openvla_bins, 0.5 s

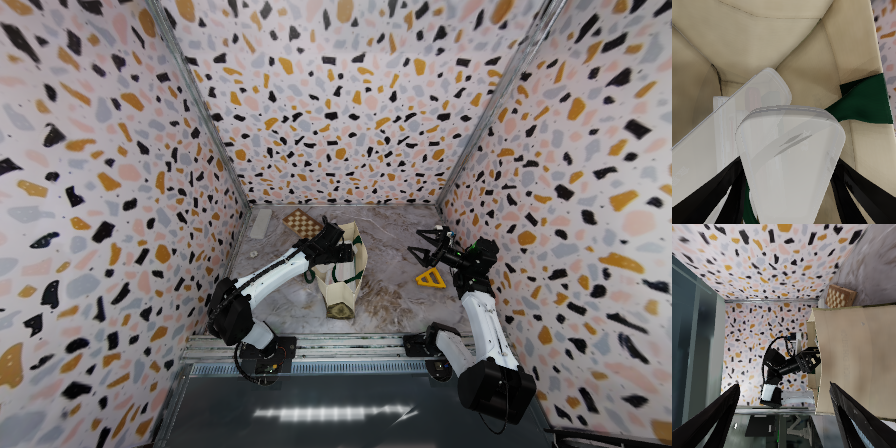R 269 60 684, -85 -40 33, -1 65 76, 93. L 32 123 806, 47 18 86, 88 -18 -44, 75. Camera 885, 1 -64 -77

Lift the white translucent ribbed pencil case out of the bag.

128 128 128 128 128 128 255 123 89 123 145 125 120 191
